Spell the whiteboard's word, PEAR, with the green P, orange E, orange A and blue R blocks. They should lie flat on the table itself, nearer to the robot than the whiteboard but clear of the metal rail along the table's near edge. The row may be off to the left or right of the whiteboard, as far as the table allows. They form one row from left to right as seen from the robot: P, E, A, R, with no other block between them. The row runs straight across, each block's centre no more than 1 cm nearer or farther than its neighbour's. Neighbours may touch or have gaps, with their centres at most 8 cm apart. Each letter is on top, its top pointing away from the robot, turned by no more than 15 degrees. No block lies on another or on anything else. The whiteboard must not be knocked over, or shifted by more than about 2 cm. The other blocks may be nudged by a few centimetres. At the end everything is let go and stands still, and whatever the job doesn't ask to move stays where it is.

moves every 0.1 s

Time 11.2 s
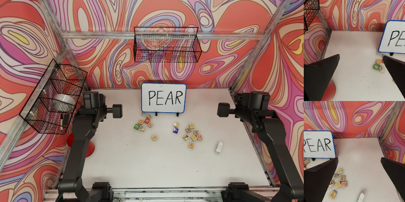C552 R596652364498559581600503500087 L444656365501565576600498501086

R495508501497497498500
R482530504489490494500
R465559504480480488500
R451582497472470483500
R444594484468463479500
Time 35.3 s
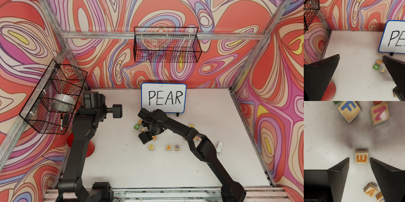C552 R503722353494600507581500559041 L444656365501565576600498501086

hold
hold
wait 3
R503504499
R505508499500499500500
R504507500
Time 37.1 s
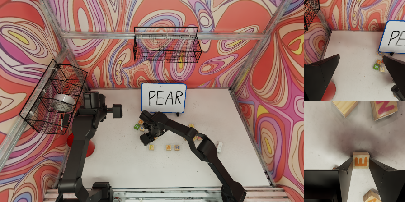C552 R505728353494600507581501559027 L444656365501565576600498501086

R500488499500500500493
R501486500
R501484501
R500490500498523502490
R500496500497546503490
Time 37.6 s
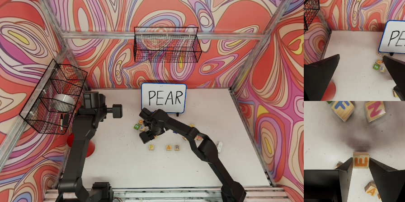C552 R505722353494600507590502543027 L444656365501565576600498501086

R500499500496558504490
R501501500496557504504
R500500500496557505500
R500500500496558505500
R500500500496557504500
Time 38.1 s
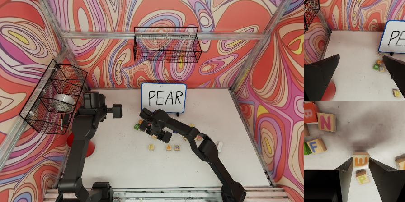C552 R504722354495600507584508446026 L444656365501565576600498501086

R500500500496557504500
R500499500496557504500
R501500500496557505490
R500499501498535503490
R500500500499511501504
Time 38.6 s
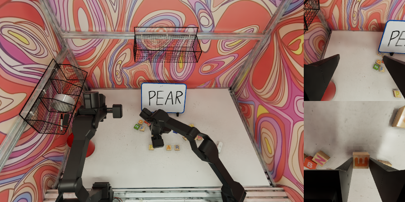C552 R505722355495600507517508402026 L444656365501565576600498501086

hold
hold
hold
R500500500500501500490
R505500491499504498490
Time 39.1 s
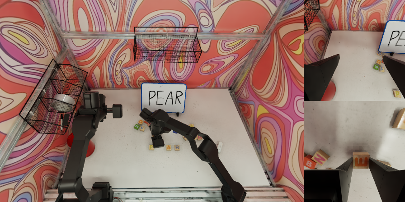C552 R505722354496600507518507402026 L444656365501565576600498501086

R516500470496512494504
R526499453494518491500
R524499459496516492500
R512499480499508496500
R503500497500501499490
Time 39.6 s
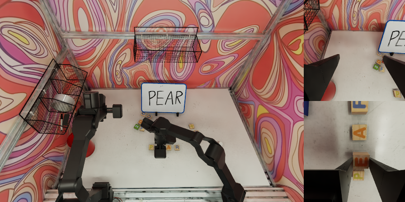C552 R513722339507600501498501400026 L444656365501565576600498501086

hold
R500499500500500500504
hold
hold
R499505501
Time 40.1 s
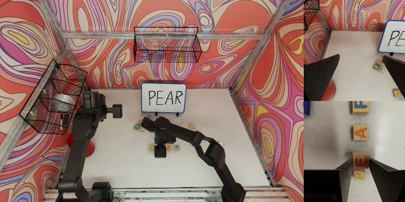C552 R513722340506600501499501400026 L444656365501565576600498501086

R499509501500500500490
R500509500
R501508500500500500504
R501509500
R500510499
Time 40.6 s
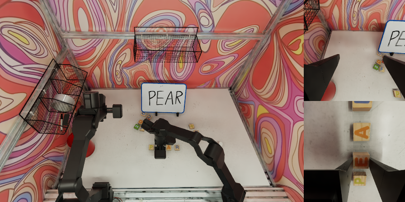C552 R513726340506600501499501400026 L444656365501565576600498501086

R500506500500500500490
R501504500
R501504500
R500503499500500500516
R500503499500500500516
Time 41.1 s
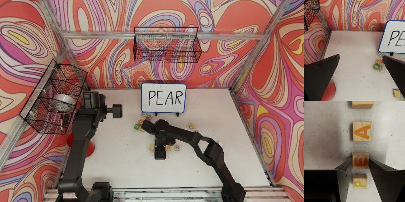C552 R513728340506600501499501400037 L444656365501565576600498501086

R500501500500500500512
hold
R501494500
R501489499
R500485499
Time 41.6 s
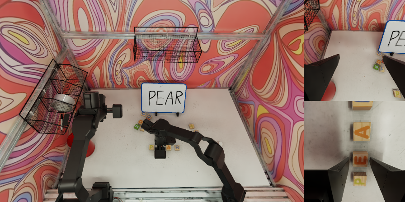C552 R513725340506600501499501400040 L444656365501565576600498501086

R500485500
R500491500
R500497500
hold
hold
R507495505500502500500
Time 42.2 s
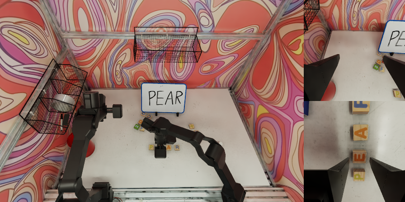C552 R514722340506600501498501400040 L444656365501565576600498501086

R525484517500508501500
R550471529500516501500
R573460535500522502500
R588455530500526502500
R595456519500527503500
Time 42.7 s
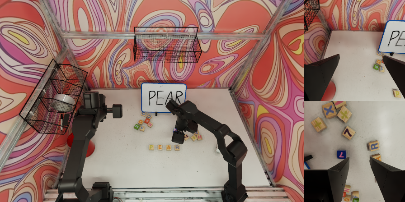C552 R546705354503600501466502406040 L444656365501565576600498501086

R592460507501527503500
R580467496501524502500
R561475491501519501500
R537485491501511501500
R514494496500505501500
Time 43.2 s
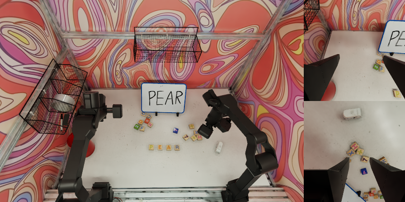C552 R577691352501600502437502422040 L444656365501565576600498501086

R502500498
hold
hold
hold
hold
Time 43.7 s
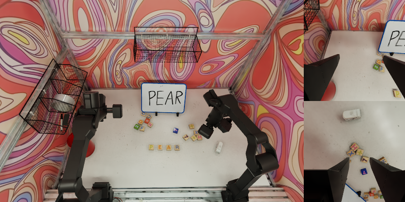C552 R577691352500600501437501422040 L444656365501565576600498501086

hold
hold
hold
hold
hold
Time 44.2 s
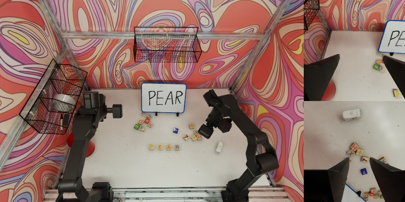C552 R577691352500600501437501422040 L444656365501565576600498501086

hold
hold
hold
hold
hold
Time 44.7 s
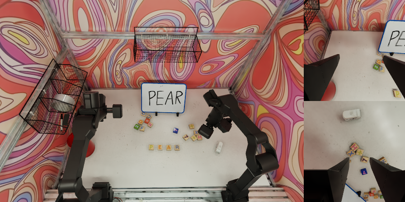C552 R577691352500600501437501422040 L444656365501565576600498501086

done
